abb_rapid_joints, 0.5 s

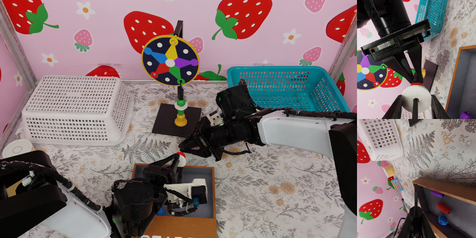R joints 27 104 65 -13 -40 64, 342 -14 120, 14 79 -60, -32 -53 -78, 14. L joints -58 101 24 68 -30 69, 280 9 130, 88 -46 -13, -25 -20 -95, 39. Camera -119 0 714, 69 1 -73, 1 -100 0
T_ROB_R: MoveAbsJ [26.7,103.7,64.8,-12.6,-39.7,63.7], vmax, fine, tool0;
T_ROB_R: g_MoveTo 14.3;
T_ROB_L: MoveAbsJ [-58.2,101.1,24.2,68.1,-30.1,68.7], vmax, fine, tool0;
T_ROB_L: g_MoveTo 38.7;

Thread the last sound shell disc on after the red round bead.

T_ROB_R: g_MoveTo 0.0;
T_ROB_L: MoveAbsJ [-58.1,101.5,25.3,67.3,-30.4,68.0], vmax, fine, tool0;
T_ROB_L: g_MoveTo 32.8;
